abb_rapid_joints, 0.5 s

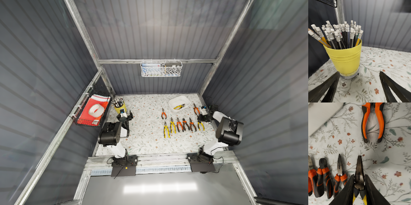R joints -26 95 56 -33 -17 -17, 332 -405 55, 38 15 -91, -6 -98 -18, 22. L joints 1 99 19 70 -11 -3, 401 344 117, 96 21 -16, 22 -97 4, 89. Camera -119 76 884, 64 -2 -77, -4 -100 0
T_ROB_R: MoveAbsJ [-26.0,95.3,56.2,-33.2,-16.6,-17.1], vmax, fine, tool0;
T_ROB_R: g_MoveTo 21.6;
T_ROB_L: MoveAbsJ [1.1,98.7,19.4,70.3,-11.5,-3.4], vmax, fine, tool0;
T_ROB_L: g_MoveTo 88.8;

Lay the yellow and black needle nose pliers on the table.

T_ROB_R: MoveAbsJ [-26.6,100.0,53.0,-28.6,-20.2,-19.2], vmax, fine, tool0;
T_ROB_R: g_MoveTo 0.0;
